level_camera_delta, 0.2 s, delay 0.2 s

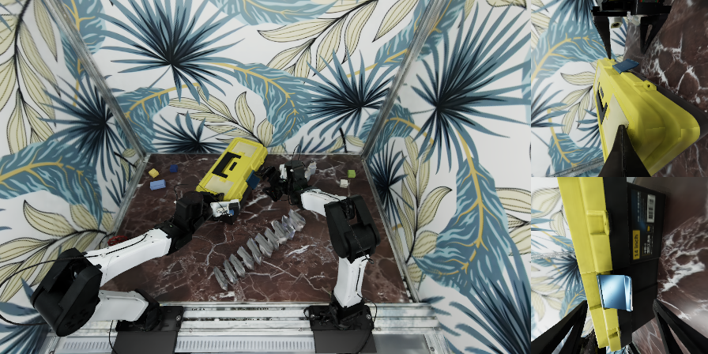R -14 752 575, -76 41 50, 35 91 -21, 87. L -158 706 480, 37 38 85, 15 88 -45, 0. Camera 894, 0 78 62, 100 0 0

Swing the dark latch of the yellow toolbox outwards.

R479509507516498529501 L499510497497500502500
